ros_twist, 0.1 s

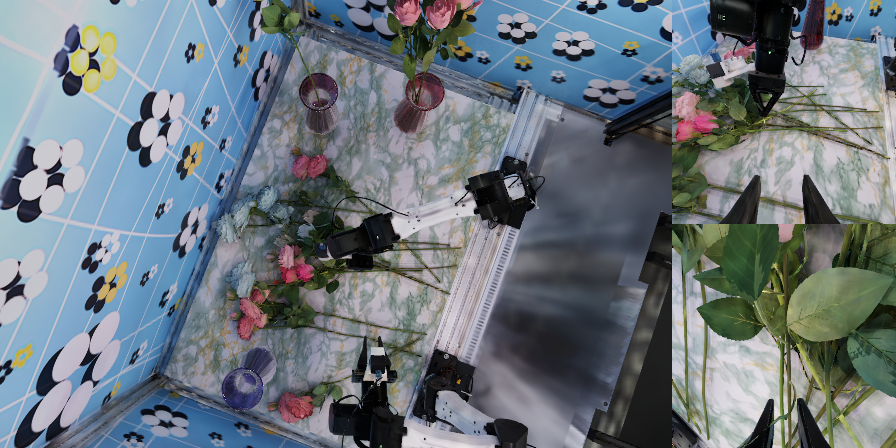R 350 58 77, 2 46 -89, 35 -84 -42, 15. L 245 216 220, 30 -83 -47, -94 -34 0, 29. Camera 405 40 1210, 2 -6 -100, -93 -36 0

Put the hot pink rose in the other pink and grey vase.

right_twist: {linear: {x: 0.001, y: 0.010, z: -0.016}, angular: {x: 0.00, y: 0.00, z: 0.00}}
right_gripper: {position: 0.015}
left_twist: {linear: {x: 0.000, y: 0.000, z: 0.000}, angular: {x: 0.00, y: 0.00, z: 0.00}}
left_gripper: {position: 0.030}
